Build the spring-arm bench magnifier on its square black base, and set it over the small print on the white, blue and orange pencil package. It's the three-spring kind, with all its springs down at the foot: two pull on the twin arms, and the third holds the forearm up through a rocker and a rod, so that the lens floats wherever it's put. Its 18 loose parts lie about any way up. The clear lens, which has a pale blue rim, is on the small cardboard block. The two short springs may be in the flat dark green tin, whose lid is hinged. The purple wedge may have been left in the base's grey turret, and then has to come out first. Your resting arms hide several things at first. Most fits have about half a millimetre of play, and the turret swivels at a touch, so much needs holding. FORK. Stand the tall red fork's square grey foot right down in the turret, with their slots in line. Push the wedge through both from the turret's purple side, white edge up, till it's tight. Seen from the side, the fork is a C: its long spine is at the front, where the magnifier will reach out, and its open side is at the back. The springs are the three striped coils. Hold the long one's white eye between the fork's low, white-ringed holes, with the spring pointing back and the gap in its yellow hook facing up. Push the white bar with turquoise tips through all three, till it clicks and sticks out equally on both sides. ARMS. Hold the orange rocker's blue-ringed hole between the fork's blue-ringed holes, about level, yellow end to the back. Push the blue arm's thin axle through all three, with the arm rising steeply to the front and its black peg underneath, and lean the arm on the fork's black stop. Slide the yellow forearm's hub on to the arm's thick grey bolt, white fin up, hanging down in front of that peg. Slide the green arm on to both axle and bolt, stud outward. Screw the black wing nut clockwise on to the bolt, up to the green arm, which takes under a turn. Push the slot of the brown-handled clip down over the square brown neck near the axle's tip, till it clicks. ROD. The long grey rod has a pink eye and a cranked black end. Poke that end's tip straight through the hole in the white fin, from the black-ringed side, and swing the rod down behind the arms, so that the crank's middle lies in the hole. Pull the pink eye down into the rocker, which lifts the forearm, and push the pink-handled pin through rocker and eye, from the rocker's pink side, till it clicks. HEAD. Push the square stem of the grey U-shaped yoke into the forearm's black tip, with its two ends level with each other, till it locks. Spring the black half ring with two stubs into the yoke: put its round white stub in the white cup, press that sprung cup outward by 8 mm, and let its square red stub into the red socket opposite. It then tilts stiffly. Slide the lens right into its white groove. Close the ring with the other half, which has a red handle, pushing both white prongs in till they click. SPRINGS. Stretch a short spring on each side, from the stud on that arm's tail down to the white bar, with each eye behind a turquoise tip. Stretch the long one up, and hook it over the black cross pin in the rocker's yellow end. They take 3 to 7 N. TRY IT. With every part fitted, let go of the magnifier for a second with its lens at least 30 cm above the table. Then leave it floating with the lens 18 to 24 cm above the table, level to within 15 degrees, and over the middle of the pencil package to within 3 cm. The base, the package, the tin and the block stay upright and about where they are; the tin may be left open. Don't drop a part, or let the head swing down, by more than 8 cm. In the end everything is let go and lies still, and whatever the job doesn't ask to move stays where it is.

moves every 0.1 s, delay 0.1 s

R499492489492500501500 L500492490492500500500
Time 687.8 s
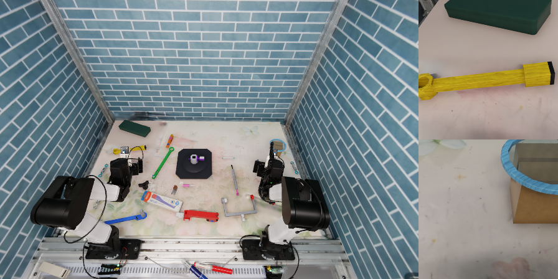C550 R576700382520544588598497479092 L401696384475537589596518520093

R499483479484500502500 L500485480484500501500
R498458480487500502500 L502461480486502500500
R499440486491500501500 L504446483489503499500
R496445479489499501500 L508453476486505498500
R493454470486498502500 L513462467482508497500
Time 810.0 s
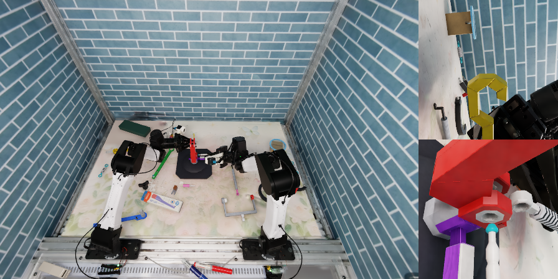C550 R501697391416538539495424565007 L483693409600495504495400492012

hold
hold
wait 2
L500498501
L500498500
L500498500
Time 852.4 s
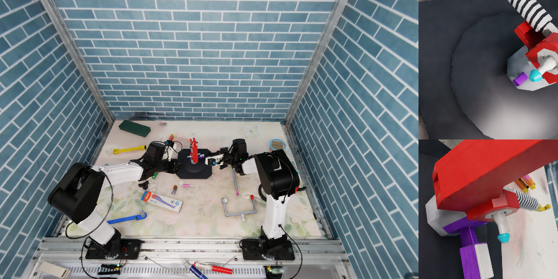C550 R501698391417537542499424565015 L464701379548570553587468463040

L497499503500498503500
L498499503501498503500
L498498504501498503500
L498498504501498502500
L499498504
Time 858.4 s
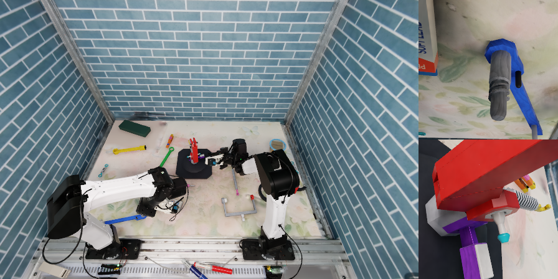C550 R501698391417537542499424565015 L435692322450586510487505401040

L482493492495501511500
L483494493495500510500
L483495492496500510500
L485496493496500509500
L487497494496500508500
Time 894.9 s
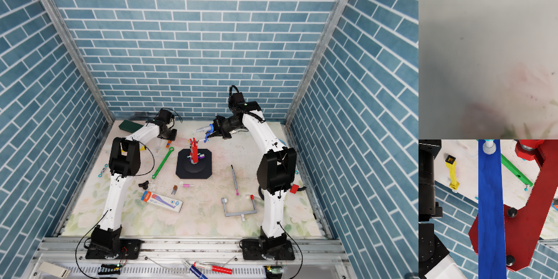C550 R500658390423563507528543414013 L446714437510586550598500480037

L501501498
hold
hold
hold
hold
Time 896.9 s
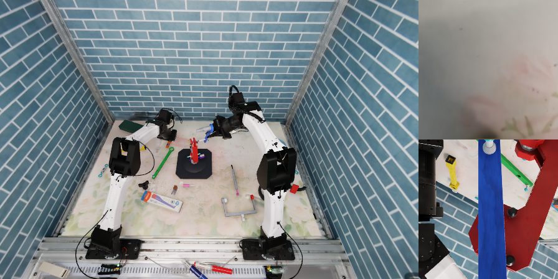C550 R500658390423563507528543414013 L445714436509587548598500480014

L505452506505497496490
L510461509507494491490
L513469510509492488490
L515465514512490485490
L520459516515490481490
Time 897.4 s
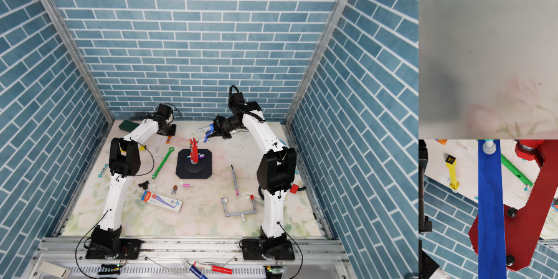C550 R500658390423563507528543414013 L446707438511586551599496487014

L524450518517489478490
L528442518519489476490
L529438518520489475490
L529438515520490474490
L527439514519490473490
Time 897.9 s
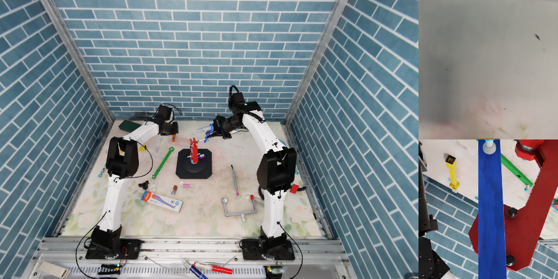C550 R500658390423563507528543414013 L452703440519577561597475501014

L526438512519491472490
L526436511519492471490
L526433508519493471490
L527431507519494470490
L526432504519496470490
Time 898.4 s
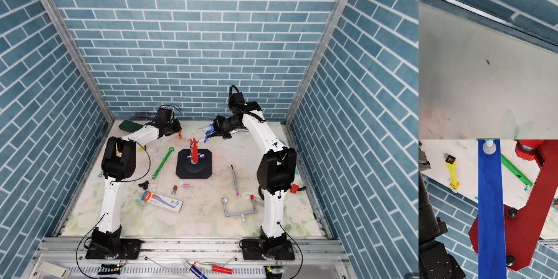C550 R500658390423563507528543414013 L459696441530564571585449510014

L525435502518497470490
L523438499517498470490
L523440498517499470490
L522441494516501471490
L522440491516502471490
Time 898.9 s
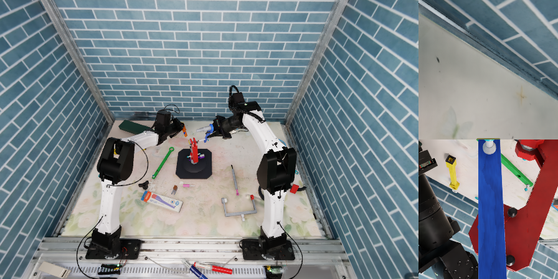C550 R500658390423563507528543414013 L465690439541548578565425512014

L520439489515502471490
L519438487515503472490
L518437486515504473490
L517438484515504474490
L516439482515505474490
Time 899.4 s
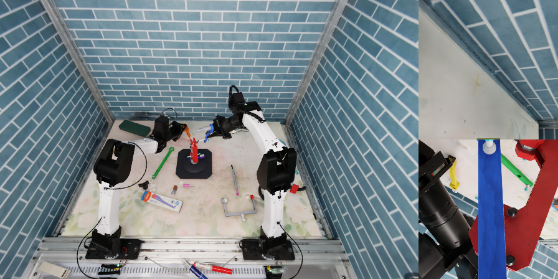C550 R500658390423563507528543414013 L469686433551531580539409511014

L515439480514506475490
L514442478514506476490
L512444477513506478490
L511448478512506481490
L509451480512506484490
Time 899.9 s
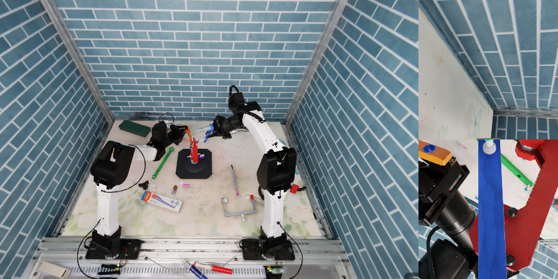C550 R500658390423563507528543414013 L472683426558519579519402509014

L508452484512505487490
L507453486512504489490
L507454487512504490490
L507455486512504491490
L507456486512504491490
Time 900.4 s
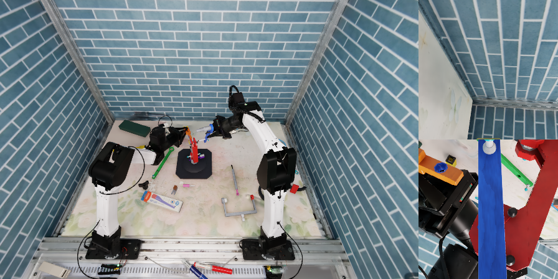C550 R500658390423563507528543414013 L473680422561512578508401509014

L506457487512504491490
L507459486511504493490
L507461486511503494490
L508462485511503495490
L508463486511503496490
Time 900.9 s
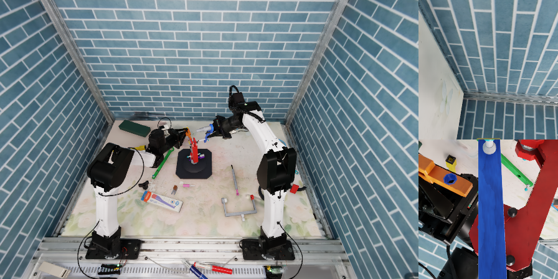C550 R500658390423563507528543414013 L474679418563509577504400509014

L506464489511502496490
L504464493511502496490
L503464495511501497490
L502464496511501497490
L502464496510501497490
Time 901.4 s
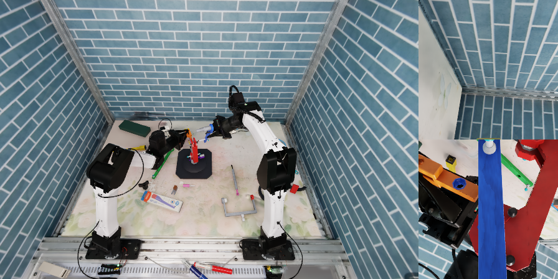C550 R500658390423563507528543414013 L475679416564509576503400509014

L502465496510501497490
L502468496510501497490
L502478497507501498490
L502492498503501499490
L501502499
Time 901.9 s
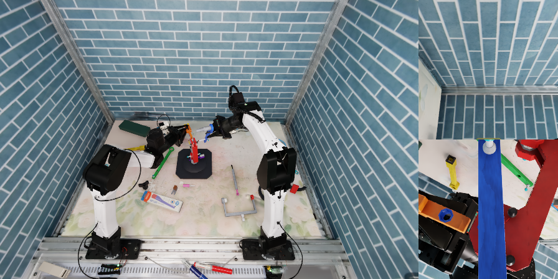C550 R500658390423563507528543414013 L475669415564499577499400499014

L501504500
L501505500
L501504500
L500504500
L500504500
L500504500
L500504500
L500504501
L500504501
L500505500
L500505500500502500490
L501506498
L502506496
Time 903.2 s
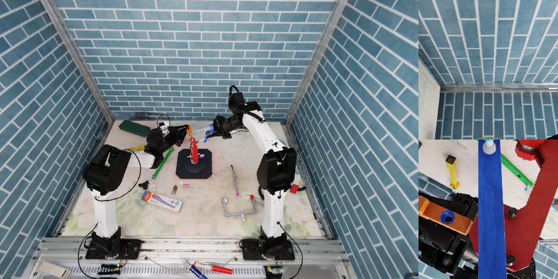C550 R500658390423563507528543414013 L476669415566499575499400499014

L502506496
L502504496
L503501495
L503500495500500500490
L501499497
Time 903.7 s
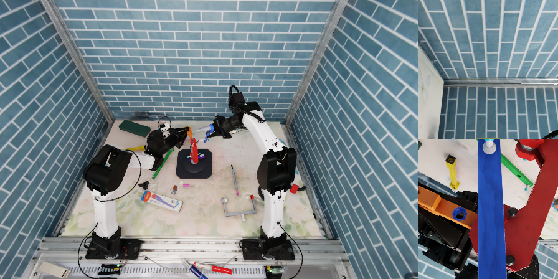C550 R500658390423563507528543414013 L477672412567501574500400501014

L500496499
L499494500
L499494500
L499494500
L499494500
L499494500
L499494500
L499494500
L499495500
L499497501
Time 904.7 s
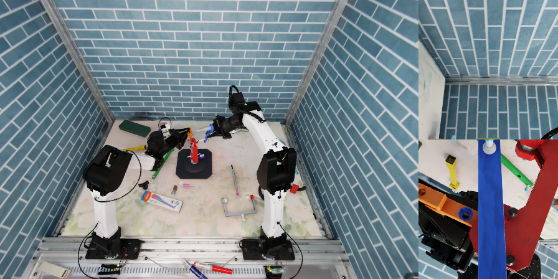C550 R500658390423563507528543414013 L477672412567501574500400501014

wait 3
R499499501501501500490 L501499498
R498499501502502500490 L502499496
R497499499 L502500493
R497500495 L503499492
R498498493 L503498492
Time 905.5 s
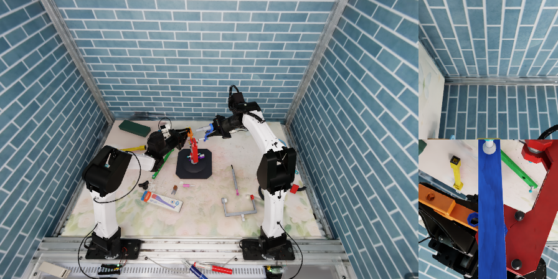C550 R499659391423563508527544415013 L477671411567501574500400501014

R499495493 L502497493
R501493494 L502497492
R501493494 L502498492
R501493494 L503498492
R501493495 L502498493
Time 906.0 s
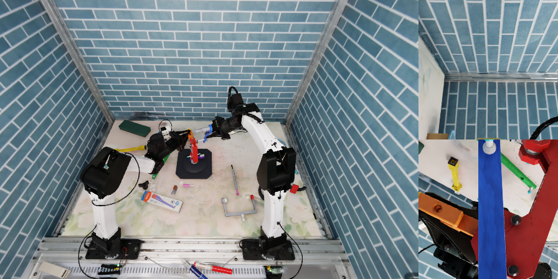C550 R499659390423563508527544414013 L478671408567501574500400501014

R500496497 L501498495
L500498498
R500503500
R500503501
hold
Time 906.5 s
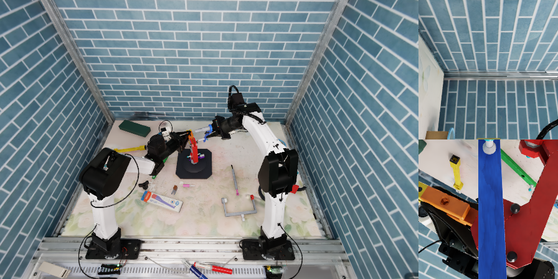C550 R499657389423563509527545415013 L479671406567500574500400500014

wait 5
R498501500
R495501500
R493501500499501500490
R492501500
R493501500
R494501500
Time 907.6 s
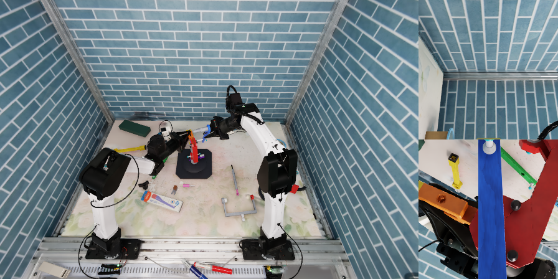C550 R496657388423564509526544414013 L479671406567500574500400500014

R493501498
R493501497
R495501497
R497501497
hold
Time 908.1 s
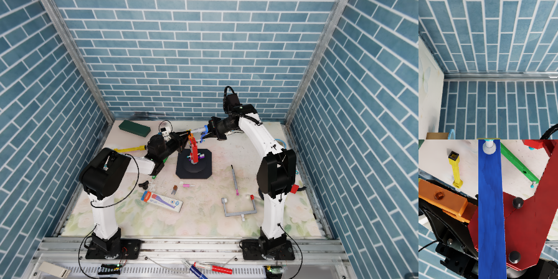C550 R494658388423563509526544414013 L478671406566500575500400500014

hold
hold
hold
hold
hold
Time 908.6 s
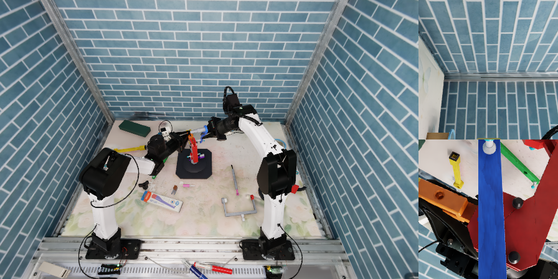C550 R494658388423563510526545414013 L478671406566500575500400500014

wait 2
R497500499
R493500499
R490499498
R487499497
R484499496
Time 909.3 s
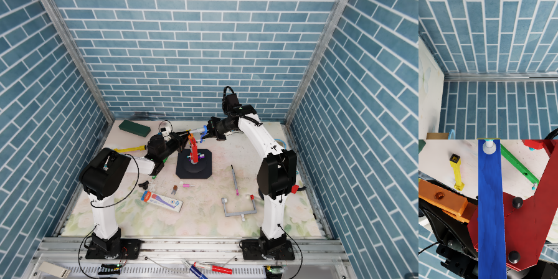C550 R494658388424564511525544414013 L478671406566500575500400500014

R483500495
R482500495499498503490
R480500494499497503490
R478501493499495504490
R477501492499494504490
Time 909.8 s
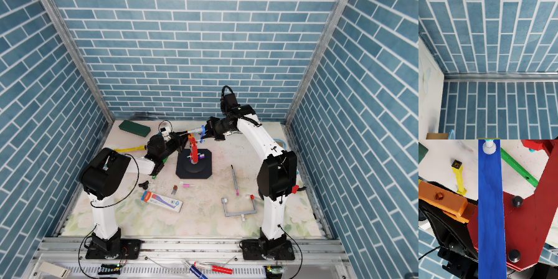C550 R493657387426566513523543413013 L478671406566500575500400500014

R478501492499494505490
R478501492499494505490
R478501492499493505490
R478501493499493505490
R479502493499493505490
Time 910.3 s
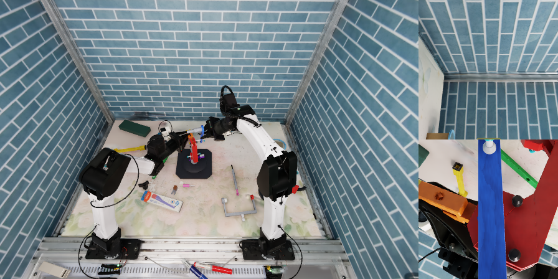C550 R493657387427567514523543413013 L478671406566500575500400500014

R479501493499493505490
R478501493499493505490
R478501493499493505490
R479501493499493505490
R479501493499493505490
R478501493499493505490
R479501493499493505490
R479501493499493505490
R500500500500500500490
hold
hold
hold
hold
R500500500
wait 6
R501500499500497502490
R502500498500493504490
R503500500499493504490
R504501503499494505490
R503501505498496504490 L498500501
R502501504498497503490 L498500501
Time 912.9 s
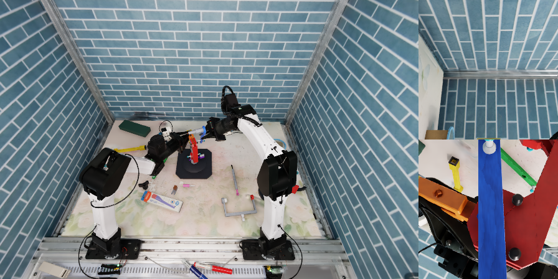C550 R494657387425565512526545414013 L479671406567500574500400500014

R502501504498498502490 L498500501
R502501504 L497500501
R502501503 L498500501
R501500503 L498500501
R501501503 L498500501
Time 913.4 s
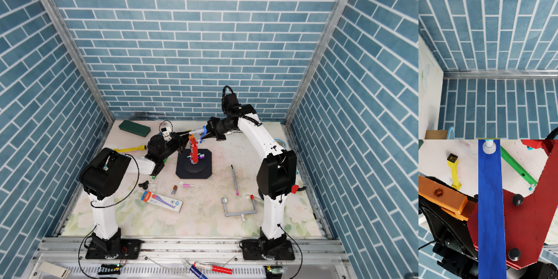C550 R494657387425565510527545415013 L479671406567500574500400500014

R500500502 L498500501
L498500501
R501500502
hold
hold
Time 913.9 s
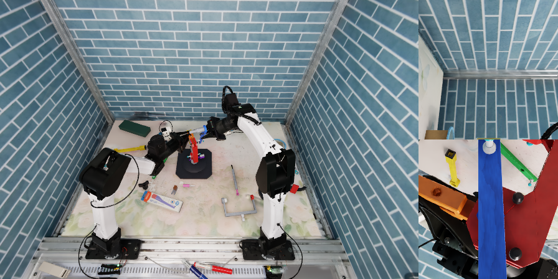C550 R493657387423564508527544414013 L479671406567500574500400500014

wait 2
R498500501501501501490
R495499502502502501490
R494499502502502501490
R493500500502502501490
R494500498
R493501496
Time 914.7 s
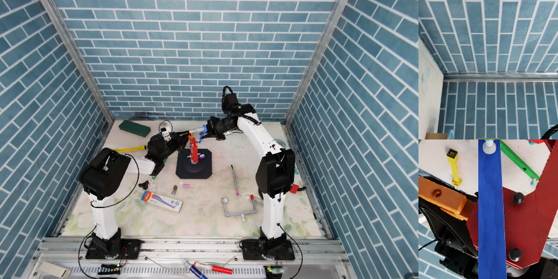C550 R493658388423563508526543414013 L479671406566500575500400500014

R494500496
R494500496
R494500497
R494500496
R494500496
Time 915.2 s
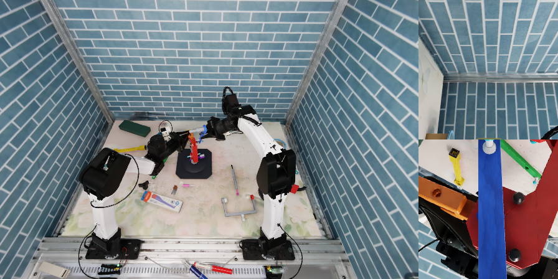C550 R493658388422562509524544413013 L478671406566500575500400500014

R494500496
R495500497
R496501498
R498501499
R503500501
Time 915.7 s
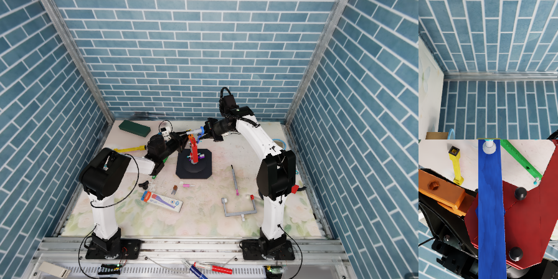C550 R490658386422562510526546415013 L479671406567500575500400500014

R506500502
R505500502
R505500501
R504500501
R503500500
R503500500
R503500500
R502500500
R499500500
R496500500499501500490
R495500500
R493500498
R491500497
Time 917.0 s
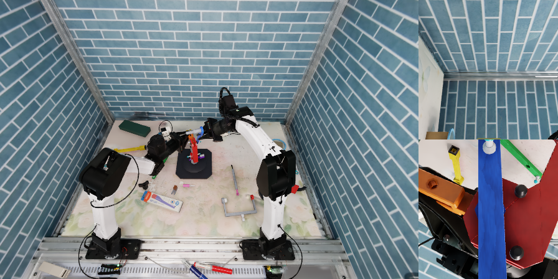C550 R490658386422562510525545414013 L479671406567500575500400500014

R492500498
R492500498
R492501498
R493501498
R493501498
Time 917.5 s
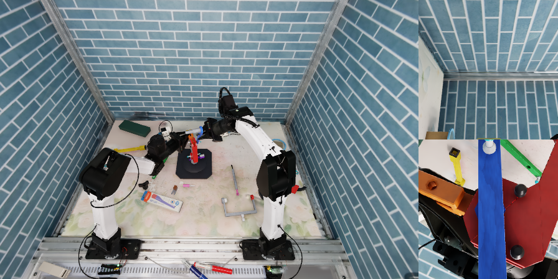C550 R490658386423563511523544413013 L479671406567500575500400500014

R493500498
R493500498
R494501499
R494501499
R494501499
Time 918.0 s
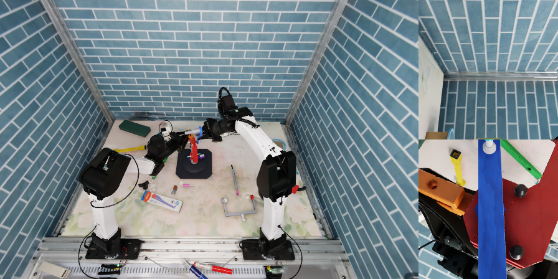C550 R490657386424563512524545414013 L479671406567500575500400500014

R494501499
R495500499
R495500499
R495501499
R495501499
R495501499
R495500499
R495501499
R495501499
R495500499 L500500500500501500514
R495500499 L500500500500501500512
R496500499 L500500500500500500510
L500504500
R505500503 L500506500
R504500503 L500506500
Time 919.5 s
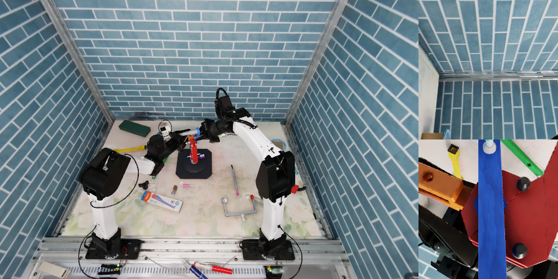C550 R487658385423563511525545414013 L479669406567498575499400498025

R504500503 L494506495
R503500502 L490506490
R502500502 L487506487
R502500501 L490504490
L490502492
L490503493
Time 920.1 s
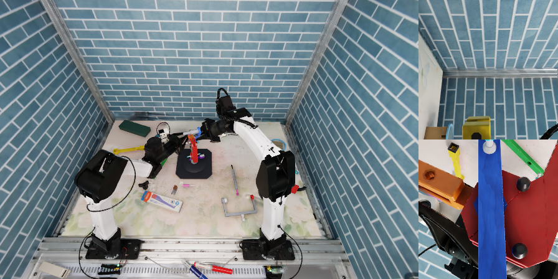C550 R487658385422562511524545414013 L477670403567500574500400500025

L490504492
L491503493
L491502493
L491502492
L492503494
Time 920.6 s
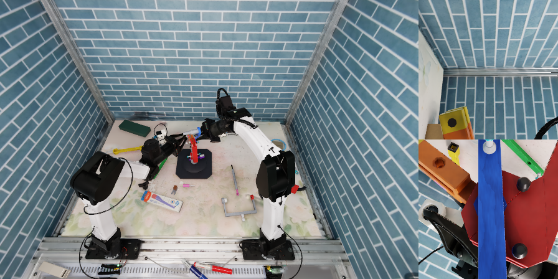C550 R487658385422562510524545414013 L474670400567499574499400500025

L494504496
L496505498
L496506499
L496506499
L496506499
